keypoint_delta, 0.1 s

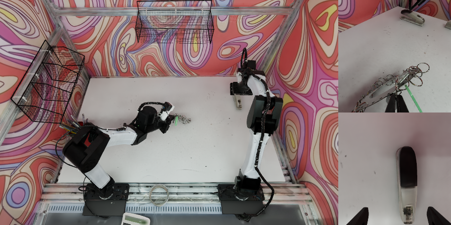R 378 843 705, 3 92 38, 100 -2 -3, 70. L -2 808 517, 70 42 57, 63 0 -78, 2. Camera 937, -2 83 56, 100 2 0

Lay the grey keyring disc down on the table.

R499498500496499502505499502 L470517477490517498495518491
